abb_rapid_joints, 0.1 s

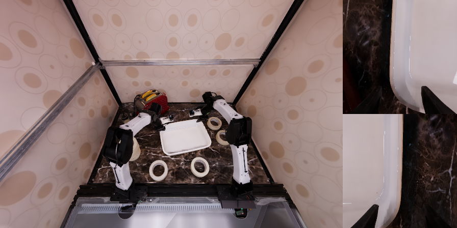R joints 12 135 123 -65 -21 -91, 489 -142 98, 13 40 -91, 95 21 22, 59. L joints -18 110 82 -39 13 56, 413 125 94, 28 -34 -90, -94 -26 -20, 60. Camera -56 65 797, 64 -1 -77, -1 -100 0
T_ROB_R: MoveAbsJ [12.1,135.1,123.5,-65.5,-21.4,-90.8], vmax, fine, tool0;
T_ROB_R: g_MoveTo 59.2;
T_ROB_L: MoveAbsJ [-18.5,110.2,82.4,-39.3,13.4,55.9], vmax, fine, tool0;
T_ROB_L: g_MoveTo 60.0;

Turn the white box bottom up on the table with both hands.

T_ROB_R: MoveAbsJ [12.1,136.6,124.9,-68.4,-25.0,-93.9], vmax, fine, tool0;
T_ROB_R: g_MoveTo 60.2;
T_ROB_L: MoveAbsJ [-18.9,110.7,83.2,-39.6,13.7,56.0], vmax, fine, tool0;
